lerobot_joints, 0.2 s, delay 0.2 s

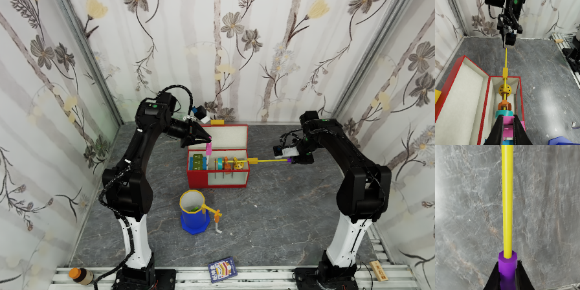R joints 4 112 100 -67 -6 -88, 415 -259 134, 16 12 -98, 99 2 17, 16. L joints -8 115 120 -75 61 67, 399 99 288, 2 -88 -48, -100 -3 2, 12. Camera -123 75 891, 63 -2 -77, -1 -100 1
{"right_j1.pos": 3.7, "right_j2.pos": 111.9, "right_j3.pos": 99.7, "right_j4.pos": -67.1, "right_j5.pos": -6.5, "right_j6.pos": -88.0, "right_grip.pos": 16, "left_j1.pos": -8.5, "left_j2.pos": 115.3, "left_j3.pos": 119.7, "left_j4.pos": -75.4, "left_j5.pos": 61.0, "left_j6.pos": 67.5, "left_grip.pos": 13}

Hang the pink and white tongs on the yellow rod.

{"right_j1.pos": 3.7, "right_j2.pos": 111.9, "right_j3.pos": 99.7, "right_j4.pos": -67.1, "right_j5.pos": -6.5, "right_j6.pos": -88.0, "right_grip.pos": 1, "left_j1.pos": -7.5, "left_j2.pos": 115.4, "left_j3.pos": 118.3, "left_j4.pos": -72.5, "left_j5.pos": 65.9, "left_j6.pos": 68.4, "left_grip.pos": 0}
